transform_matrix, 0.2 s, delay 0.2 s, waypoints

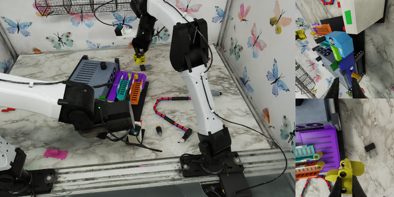R 447 -104 167, 13 21 -97, 93 -37 4, 18. L 130 24 165, 72 -7 -69, -62 38 -69, 22. Camera -307 -70 685, 69 -6 -72, -10 -100 -1
right matrix: 0.349 0.928 0.127 0.447 0.905 -0.369 0.211 -0.104 0.242 0.042 -0.969 0.167; gripper: 0.018
left matrix: -0.309 -0.617 0.724 0.130 -0.923 0.379 -0.071 0.024 -0.231 -0.690 -0.686 0.165; gripper: 0.022

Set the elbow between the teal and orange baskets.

right matrix: 0.279 0.958 0.070 0.440 0.931 -0.287 0.226 -0.086 0.236 0.003 -0.972 0.137; gripper: 0.000
left matrix: -0.307 -0.617 0.725 0.130 -0.924 0.377 -0.070 0.024 -0.230 -0.691 -0.686 0.166
